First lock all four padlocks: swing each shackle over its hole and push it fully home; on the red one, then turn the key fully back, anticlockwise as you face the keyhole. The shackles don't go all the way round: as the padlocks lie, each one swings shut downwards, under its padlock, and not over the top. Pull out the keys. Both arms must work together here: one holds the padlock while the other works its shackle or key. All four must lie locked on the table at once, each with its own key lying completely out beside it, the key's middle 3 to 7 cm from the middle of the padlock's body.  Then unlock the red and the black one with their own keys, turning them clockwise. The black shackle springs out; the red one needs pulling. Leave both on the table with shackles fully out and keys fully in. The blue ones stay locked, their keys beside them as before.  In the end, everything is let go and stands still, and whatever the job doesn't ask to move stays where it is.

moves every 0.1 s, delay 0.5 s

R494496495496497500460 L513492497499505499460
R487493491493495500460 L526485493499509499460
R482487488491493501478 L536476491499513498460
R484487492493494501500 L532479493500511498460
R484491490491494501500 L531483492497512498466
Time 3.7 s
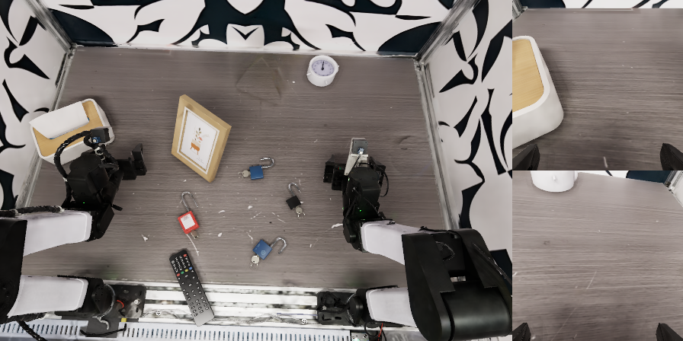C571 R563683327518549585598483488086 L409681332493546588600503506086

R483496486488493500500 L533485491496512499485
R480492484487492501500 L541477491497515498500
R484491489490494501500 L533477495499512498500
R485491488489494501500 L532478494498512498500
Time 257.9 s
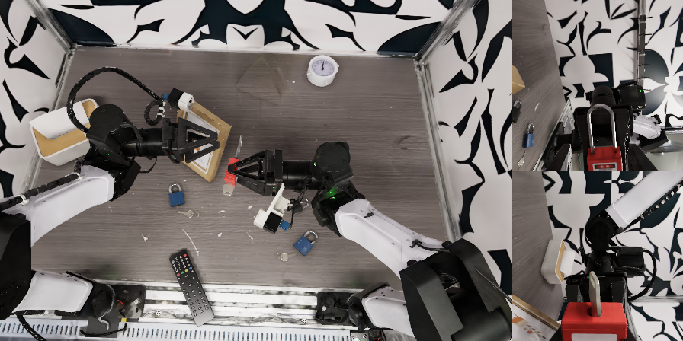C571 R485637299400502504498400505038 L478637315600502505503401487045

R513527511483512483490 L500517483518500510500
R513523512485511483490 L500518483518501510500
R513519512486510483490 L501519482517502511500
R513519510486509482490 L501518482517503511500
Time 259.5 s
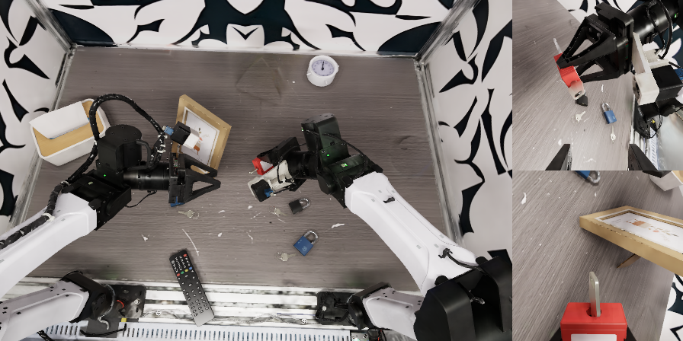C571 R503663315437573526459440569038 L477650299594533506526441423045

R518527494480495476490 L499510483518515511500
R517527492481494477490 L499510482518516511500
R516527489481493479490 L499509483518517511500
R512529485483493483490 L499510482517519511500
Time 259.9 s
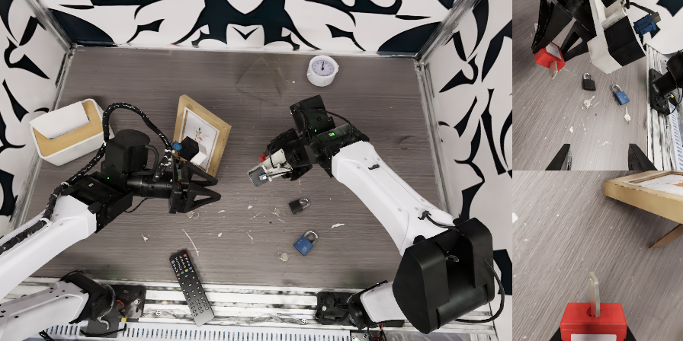C571 R508671320459590514449464578038 L477654294590544502521462410046

R509529483485494488490 L499511482516519511500
R505521482488495492490 L499510486511514509500
R502518483491495496490 L498513486509514509500
R499516485493495498490 L498513486508514508500
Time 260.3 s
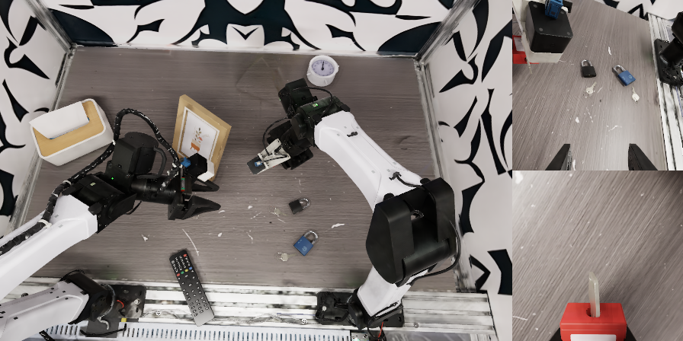C571 R513678325478597502443485581038 L477657290585553498509481402046

R497518486493495499490 L499512487507514508500
R496521484493495499490 L499509489504510506500
R496521483493496499490 L499507492501506504500
R495520483493496499490 L499505493498503502500
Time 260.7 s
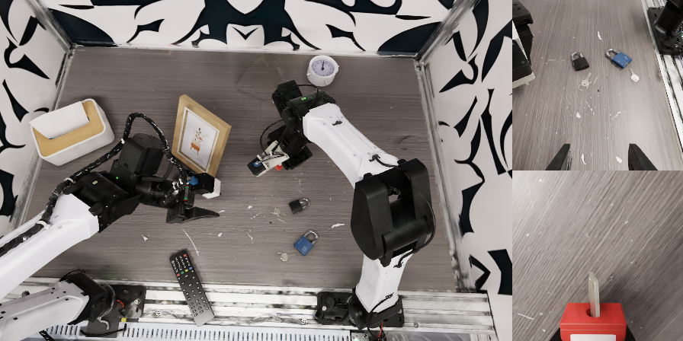C571 R515684324485599496442494581038 L477658287580560494495497400046

R496516485493496499490 L499504494497502502500
R495515485493496499490 L500504494497501501500
R495516483493496499490 L500503495497501501500
R495517482492497499490 L500503496497501501500
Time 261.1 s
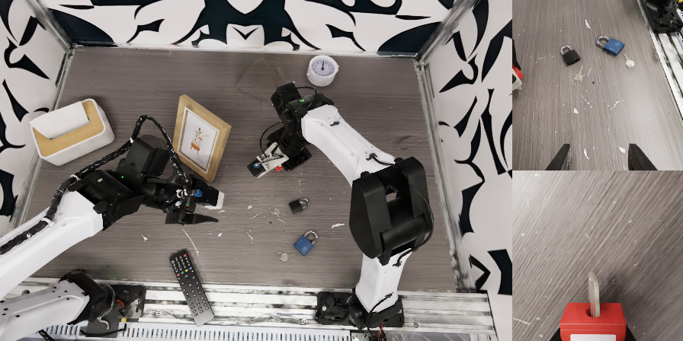C571 R515687323486599496441495581038 L477660285577564491486503401046

R496515482492497499490 L500502496
R497513484492497499490 L501501497
R498511484492498499490 L501498499
R498511484492498499490 L501498500
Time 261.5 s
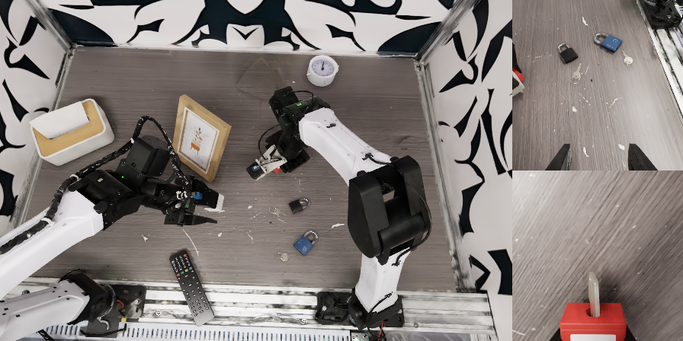C571 R514688323486599497441494580038 L477660285576564490485503401046

R498511483492498499490 L501498500
R498511483492498499490
R499509484492498499490
R500505487494499500490
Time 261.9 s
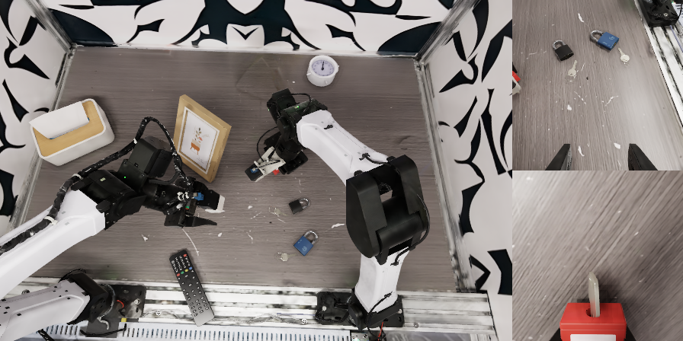C571 R513689323486599497440494580038 L477661284575565488484501401046

R500501491496499501490
R500500495
R500499497
hold
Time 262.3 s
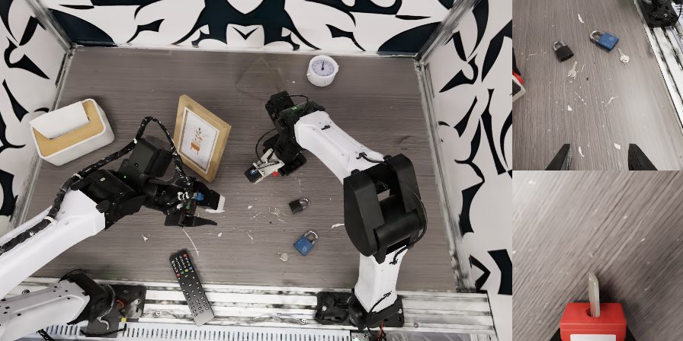C571 R513692321487599493439498579038 L477661284575565488484501401046

hold
hold
hold
hold
